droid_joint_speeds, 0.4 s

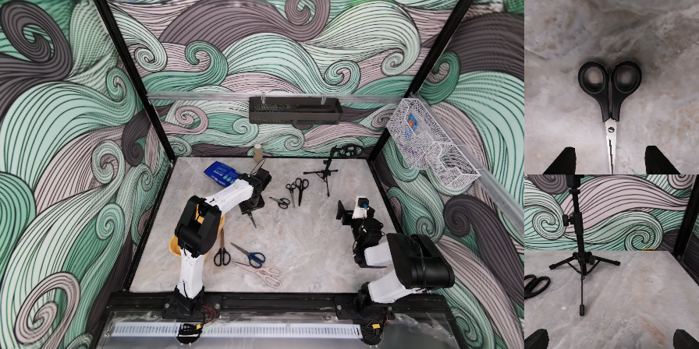R joints -1 91 11 72 2 -2, 364 -318 125, 99 -6 -12, -5 -100 4, 89. L joints -32 115 89 -56 -12 -55, 370 116 72, 24 10 -97, 40 -92 0, 48. Camera -124 65 893, 64 0 -77, 1 -100 1

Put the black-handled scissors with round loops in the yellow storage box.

[0.00, 0.00, 0.00, 0.00, 0.00, 0.00, 0.00, 0.03, 0.14, -0.18, 0.32, 0.01, 0.01, 0.45]
